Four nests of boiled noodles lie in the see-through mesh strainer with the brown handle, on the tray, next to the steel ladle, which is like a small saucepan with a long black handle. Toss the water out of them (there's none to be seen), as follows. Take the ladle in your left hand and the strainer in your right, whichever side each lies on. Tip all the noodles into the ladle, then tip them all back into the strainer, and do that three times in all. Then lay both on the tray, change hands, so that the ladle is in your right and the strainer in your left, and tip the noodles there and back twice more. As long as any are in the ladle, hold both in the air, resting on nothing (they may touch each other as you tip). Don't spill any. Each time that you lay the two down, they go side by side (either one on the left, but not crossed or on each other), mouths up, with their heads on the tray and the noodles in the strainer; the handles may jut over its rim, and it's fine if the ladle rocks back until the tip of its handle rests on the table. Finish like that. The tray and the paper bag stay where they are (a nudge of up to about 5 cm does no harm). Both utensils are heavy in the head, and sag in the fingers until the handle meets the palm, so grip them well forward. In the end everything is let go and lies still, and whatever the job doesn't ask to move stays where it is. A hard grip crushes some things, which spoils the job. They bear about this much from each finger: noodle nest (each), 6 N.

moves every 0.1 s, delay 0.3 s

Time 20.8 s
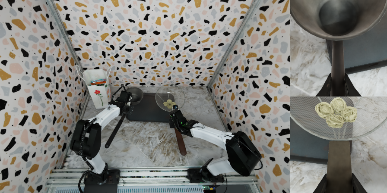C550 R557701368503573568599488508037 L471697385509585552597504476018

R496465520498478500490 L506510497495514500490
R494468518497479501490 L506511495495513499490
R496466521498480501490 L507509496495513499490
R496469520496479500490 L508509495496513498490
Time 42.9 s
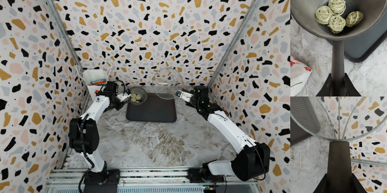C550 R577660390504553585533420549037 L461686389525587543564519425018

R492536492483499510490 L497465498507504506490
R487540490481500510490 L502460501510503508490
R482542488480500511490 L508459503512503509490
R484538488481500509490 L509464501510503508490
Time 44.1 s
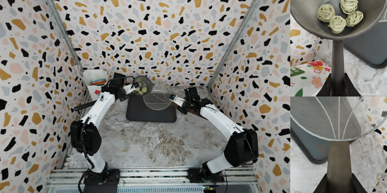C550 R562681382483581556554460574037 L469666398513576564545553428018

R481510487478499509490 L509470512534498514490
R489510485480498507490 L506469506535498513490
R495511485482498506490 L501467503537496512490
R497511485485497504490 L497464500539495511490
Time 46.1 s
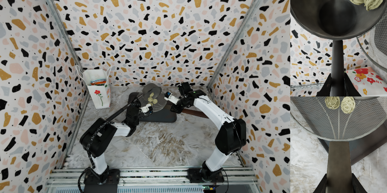C550 R550684377469591528559495581037 L486673394500500600484599500018

R499497504 L491492494505496495490
R499497503 L492495495503497496490
R499498503 L494497496502498497490
R499498503 L497497498502499498490
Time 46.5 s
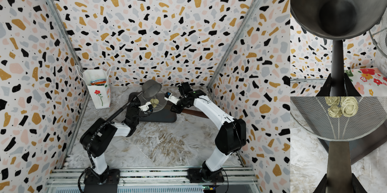C550 R550684377469591528559495581037 L485667394498492600488599508018

R499498502 L500496499
R499498501 L501497499
hold
hold
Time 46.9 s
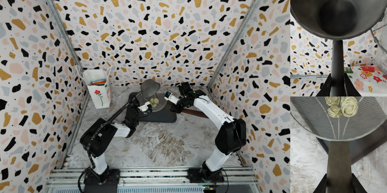C550 R550684378469590529559494580037 L483667393495490599490599510018

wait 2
R511502500 L492499504493500495490
R522504501501500500490 L482497507486499491490
R535507501 L472493510482499488490
R542509499501499500490 L464487513481499486490
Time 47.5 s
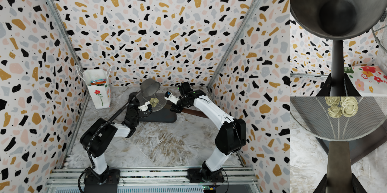C550 R550683378469590530559494580037 L483666392495489599491599511018

R534505495501497501490 L469488514484499488490
R531500495502495501490 L473494511482500487490
R530497496503494502490 L476502509478501487490
R520497494502494503490 L484507505480502490490
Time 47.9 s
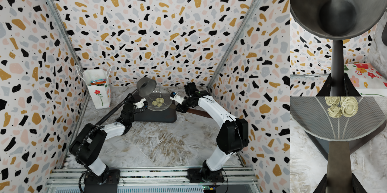C550 R560687381472591531562493578037 L477665394494501600500600499018

R520491496502494502490 L485511500480502489490
R519485498502494502490 L485516496479501487490
R517474503502494502490 L486522494477500485490
R516463508503494502490 L487525493477499484490
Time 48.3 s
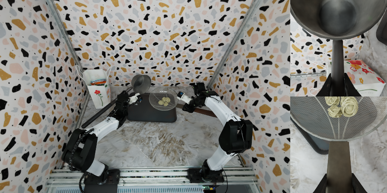C550 R574687383474591533562489578037 L467663398493519598514597482018

R509470507501495502490 L492517493483499487490
R502475505499494502490 L496520492483500487490
R499480502495494502490 L500523492482500486490
R497488498494495502490 L500516495486499489490
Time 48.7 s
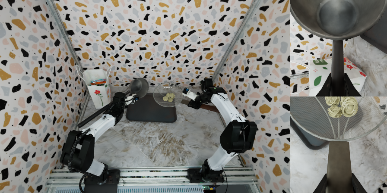C550 R582678387475588540560482578037 L462672396496540592526589462018

R494482500496496502490 L506522496484499488490
R490477500497497501490 L512530496481499487490
R490482500497497501490 L510528497483499490490
R486481503499497500490 L517532494480499489490
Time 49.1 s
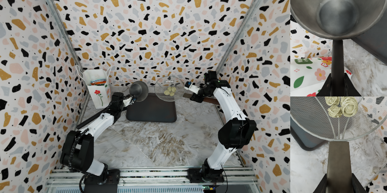C550 R583669392476587542557478579037 L462678394501552585537579451018

R481483503498497498490 L523532491478499488490
R477486509500497496490 L532526490476499486490
R476491514502497495490 L539520487474500485490
R479500517502498495490 L543512481473500484490
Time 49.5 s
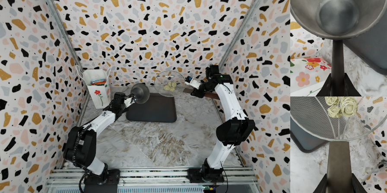C550 R582659396476586546556474579037 L465686393506563577546567442018

R481505523503499494490 L543508476472500485490
R483507524506500493490 L535507474472500486490
R484506524509500492490 L528509472471500487490
R485500518514500490490 L517512474472500489490
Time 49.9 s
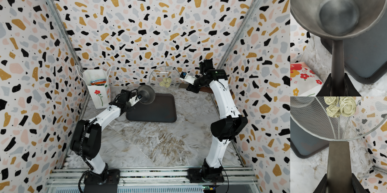C550 R573654402477584550549466580037 L478689393517574565556547432018

R487498513517500489490 L509514475473501491490
R491493502521501488490 L504513478477502493490
R494481495525501486490 L503506483483503494490
R496471492530502486490 L504499488489504495490
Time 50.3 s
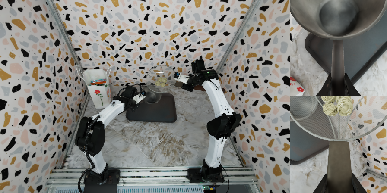C550 R567657408483582555544457579037 L487689389527582551563525427018

R496465492532502486490 L504496492492504496490
R496467492533502487490 L502498493493504497490
R496470493533503487490 L501501491493504499490
R495471492533504487490 L499504490493504500490
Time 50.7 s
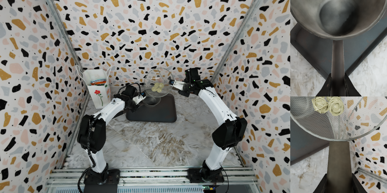C550 R563660403492574567534440572037 L488691386530586541565513426018

R495470492532505488490 L499505490493504501490
R498469497528505492490 L499505490494504501490
R500467498526506494490 L499504491496503501490
R502467499525506496490 L499504493497503501490
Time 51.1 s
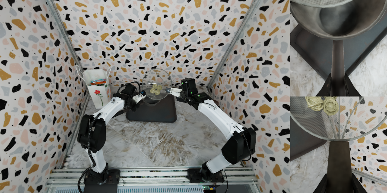C550 R560659397497560580523423559037 L488690387533585541566510425018

R501469496524506497490 L500503495
R501471495522506498490 L500502496
R503471497519506500490
R504474496519506499490
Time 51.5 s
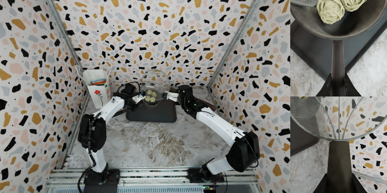C550 R557658394501546589512412546037 L488690385533587537564508424018

R505479495520506497490 L501498503
R504484492520505495490 L501499503
R505484494518505496490 L501498503
R507481496514505499490 L501498503
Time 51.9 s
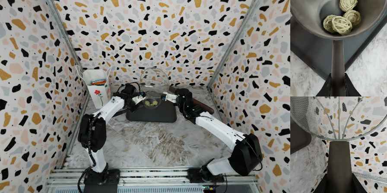C550 R554654392502532595507405532037 L488691384533588534563506422018

R508477498512506502490 L501498503
R509478498510506504490 L501499503
R508483497508505504490 L501499503
R508486496507505503490 L501499502
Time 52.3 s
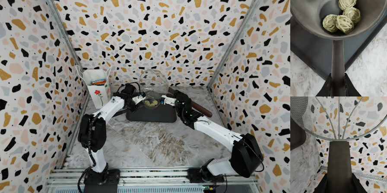C550 R553655391503523597500403523037 L488691384533588534563506422018

R506489496505504503490
R504493498503503502490
R502498499
R501502500
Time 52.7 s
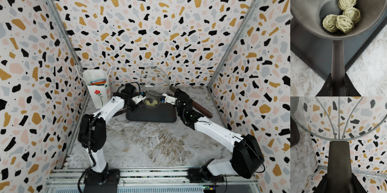C550 R555652391506517598503401517037 L488691384534588535563507422018

R499504500
R499504500
R499503500
R499503500
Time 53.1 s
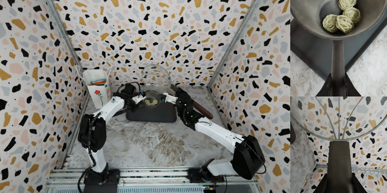C550 R556650390508515599504401514037 L488691385534587535563507422018

R499502500
R499502500
R499502500
R499502500
R507503501494500504490 L489500499
R515505501488500508490 L479499499501500502490
R525505502483500511490 L466497498502500502490
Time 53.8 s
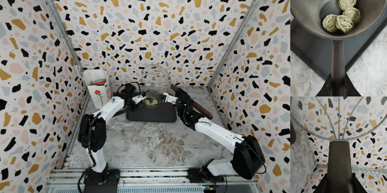C550 R556650390508515599504401514037 L488691385534587535563507423018

R534500503482501513490 L456493497503501502490
R526495502487501511490 L465487497505502501490
R523502498486500511490 L468478498507504500490
R522510497483499512490 L470475497508506501490
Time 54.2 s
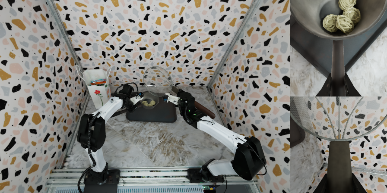C550 R560654391508527596511404526037 L482694385531589534565507424018

R521519494480498514490 L469470499508507502490
R523523492479499515490 L467467501508506503490
R516530488478499516490 L470460504509506504490
R510535486477498516490 L477452507510507505490
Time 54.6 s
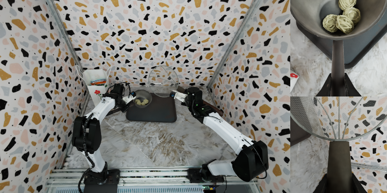C550 R570655391506541591522411539037 L469691386528588539565512425018

R503526489483498512490 L488455505509506504490
R495530490483498512490 L496451507511506505490
R490536490482499513490 L499450507511505507490
R491531493484499511490 L499459503508504506490
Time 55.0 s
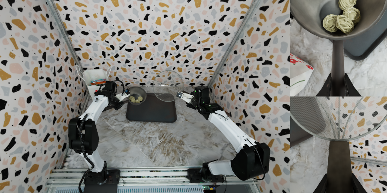C550 R578664388502559581536424554037 L459685389525586544563520425018

R487535491482499511490 L503456506511503508490
R482538489481500512490 L509456507512503509490
R483533490483500510490 L509461505511503508490
R475529488481500511490 L513462509515503510490
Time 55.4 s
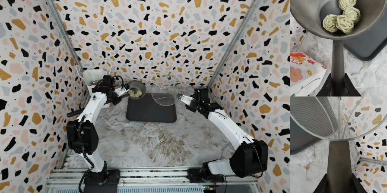C550 R576672386495568573543436563037 L458674393522583551559530426018

R465524486480499513490 L514466513518502512490
R455516486479499514490 L517470516523502515490
R451510486479499514490 L522470520527502515490
R463507487482500510490 L515473517524501511490
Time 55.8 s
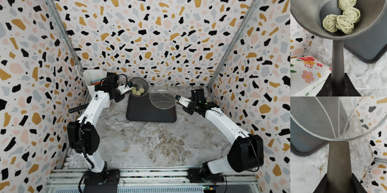C550 R573679384491576564550447569037 L462668395519581556554539426018

R469507486482500510490 L512471518525499511490
R472509485480500509490 L513468519528499512490
R477509487479500510490 L511467518532498513490
R480508488479499510490 L511465516535498513490
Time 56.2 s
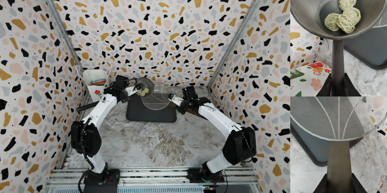C550 R558681382480583553556465575037 L472669398512574566541557429018

R489508487481498508490 L507465511536498513490
R494507487484498507490 L503462508538497512490
R496508486486497505490 L499459505540495511490
R499508488488497503490 L497456503542494509490
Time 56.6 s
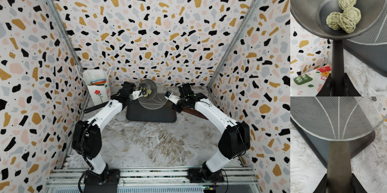C550 R551681382474587543560480577037 L478673399505564577527573437018

R498506491491497503490 L497454501542493509490
R498504492493497502490 L496453500541493507490
R497503493493496502490 L493450502535492504490
R497503493494496502490 L492450502532491501490
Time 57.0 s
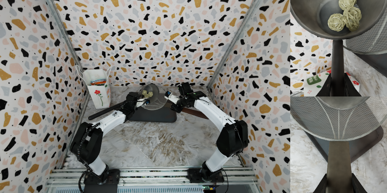C550 R550682380472589537561487578037 L482678396503546589510588454018

R498504495496497501490 L494452502530491499490
R501505494497498500490 L495457500528492498490
R502505496 L496465498525493498490
R502504498 L498471497525494500490
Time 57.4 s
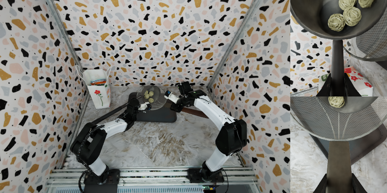C550 R549682380468589533560492579037 L484676394501526597497597474018

R502504499 L498474496526495501490
R501503499 L497473496526495500490
R501503499 L495470496522495497490
R501503500 L493465497519495494490
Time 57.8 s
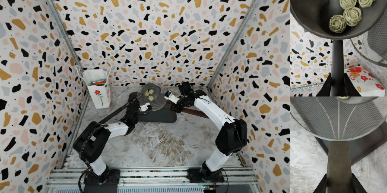C550 R550682379468589531559494580037 L485674393500510599490599490018

R501503500 L492463498516495491490
L492470498513495491490
R500499502 L493479498509495492490
R500498503 L493484498507496493490
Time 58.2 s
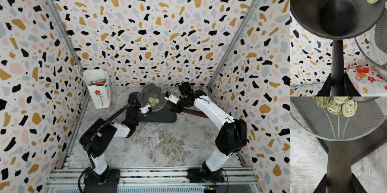C550 R550683378468590530559494581037 L485673393500499600484599501018

R500497503 L495488499505496494490
R499497503 L496491499504498496490
R499497503 L498495500502499497490
R499497502
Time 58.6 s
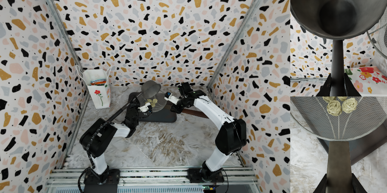C550 R550684378468590529559495581037 L484668393497492600488599508018

R500498502
L502501501
L502502501
L502501501
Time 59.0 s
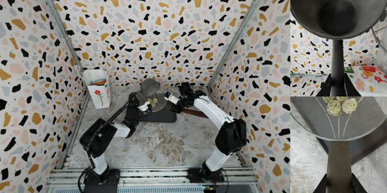C550 R550684378468590530559494581037 L483666392495489599490599511018

L501502501
L501501501
hold
hold
